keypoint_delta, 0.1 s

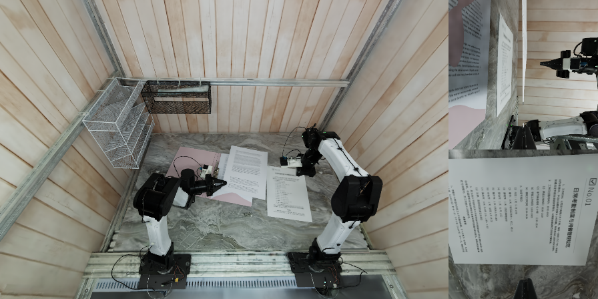R 355 734 468, -10 100 -1, 15 3 99, 0. L 4 776 445, 97 10 23, 10 -99 4, 0. Camera 876, 0 76 65, 100 -1 0

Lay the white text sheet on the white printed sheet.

R488496498505501503505500503 L488502503500504498501495499
